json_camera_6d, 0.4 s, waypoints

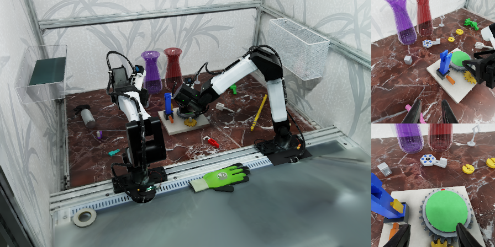R 5 -87 1383, -25 -8 97, 96 -15 23, 55. L -170 -114 1229, 29 -12 95, 95 19 -26, 25. Camera 861, 0 -80 -60
{"right": {"position": [0.005, -0.087, 1.383], "rotation": [-0.124, -0.986, -0.116, 0.961, -0.148, 0.234], "gripper": 0.055}, "left": {"position": [-0.170, -0.114, 1.229], "rotation": [0.153, -0.974, -0.169, 0.945, 0.194, -0.262], "gripper": 0.025}}

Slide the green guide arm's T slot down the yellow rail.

{"right": {"position": [0.091, -0.160, 1.429], "rotation": [-0.082, -0.994, -0.073, 0.968, -0.097, 0.231], "gripper": 0.056}, "left": {"position": [-0.170, -0.114, 1.229], "rotation": [0.154, -0.973, -0.169, 0.945, 0.195, -0.264], "gripper": 0.026}}
